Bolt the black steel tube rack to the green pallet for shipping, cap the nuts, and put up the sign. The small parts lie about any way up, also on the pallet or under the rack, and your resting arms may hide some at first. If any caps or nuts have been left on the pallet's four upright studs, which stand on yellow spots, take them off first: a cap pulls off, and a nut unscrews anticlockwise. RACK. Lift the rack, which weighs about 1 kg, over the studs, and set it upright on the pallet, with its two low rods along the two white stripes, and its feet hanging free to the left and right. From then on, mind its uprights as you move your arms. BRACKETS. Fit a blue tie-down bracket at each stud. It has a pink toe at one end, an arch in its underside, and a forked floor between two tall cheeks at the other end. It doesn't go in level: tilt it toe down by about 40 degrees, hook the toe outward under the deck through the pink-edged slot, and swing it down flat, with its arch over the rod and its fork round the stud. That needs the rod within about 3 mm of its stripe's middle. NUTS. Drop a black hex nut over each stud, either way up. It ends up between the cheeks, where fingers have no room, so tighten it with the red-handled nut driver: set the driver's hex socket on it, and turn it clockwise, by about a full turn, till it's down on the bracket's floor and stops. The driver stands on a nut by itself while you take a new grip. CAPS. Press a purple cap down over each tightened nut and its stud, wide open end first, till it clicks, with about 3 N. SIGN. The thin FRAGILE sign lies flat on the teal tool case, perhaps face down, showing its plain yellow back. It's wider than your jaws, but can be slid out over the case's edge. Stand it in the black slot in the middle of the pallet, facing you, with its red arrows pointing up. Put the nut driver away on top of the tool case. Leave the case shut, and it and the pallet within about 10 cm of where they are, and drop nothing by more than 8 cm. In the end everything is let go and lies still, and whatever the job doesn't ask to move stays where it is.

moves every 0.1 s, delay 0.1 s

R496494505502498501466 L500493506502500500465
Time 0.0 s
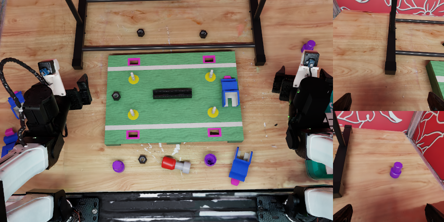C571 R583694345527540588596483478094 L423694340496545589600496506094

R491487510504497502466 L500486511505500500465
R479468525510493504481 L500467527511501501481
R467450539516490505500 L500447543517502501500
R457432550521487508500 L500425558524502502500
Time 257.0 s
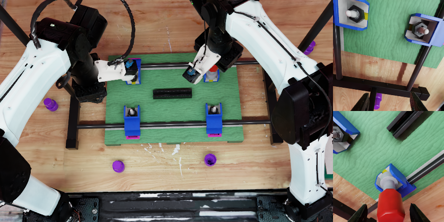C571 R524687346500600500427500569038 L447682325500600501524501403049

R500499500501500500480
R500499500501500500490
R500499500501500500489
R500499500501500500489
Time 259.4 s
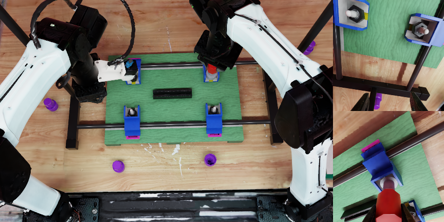C571 R522687344498600499577501436030 L447682325500600501524501403049

R498503503499580498490
R498504504499574498490
R499504503499552498490
R500500500500500500490
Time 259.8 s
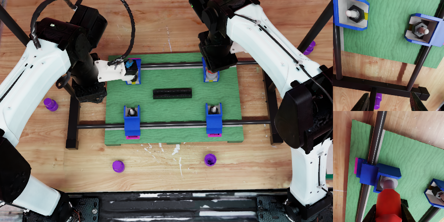C571 R522687345497600500522501402030 L447682325500600501524501403049

R500500500500500500490
hold
hold
hold
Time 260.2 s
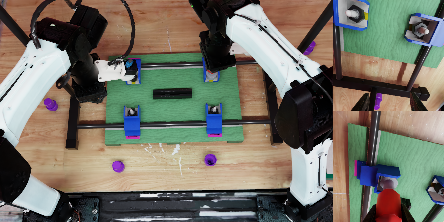C571 R522687345497600500522501403030 L447682325500600501524501403049

R500500499500498500490
R501499498499494500490
R502491496498494499490
R503483494498494498490
R503473494498495498490
R503469495498496499490
R503472494499497497490
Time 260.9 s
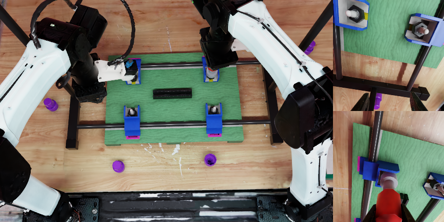C571 R522682345496600501525501403030 L447682325500600501524501403049

R504478493499497496490
R507484474501497491490
R509484457504497486490
R515479437508497486490
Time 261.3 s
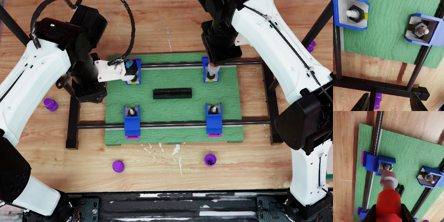C571 R522674341498600501526501403030 L447682325500600501524501403049

R520469431514497489490
R537467440517502496490
R549468454518507502490
R565475474518516508490
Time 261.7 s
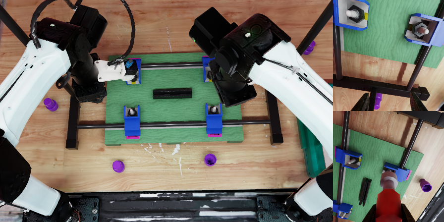C571 R529665315504599510531508405030 L447682325500600501524501403049

R575480487517523512490
R582486502516529511490
R581489508514531509490
R578499518506529504490
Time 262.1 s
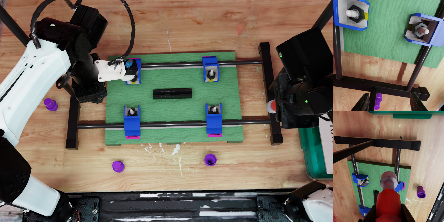C571 R561656307497596529492529405030 L447682325500600501524501403049

R576507526499527500490
R574519535489522499490
R573525541482517500490
R573529548481511503490
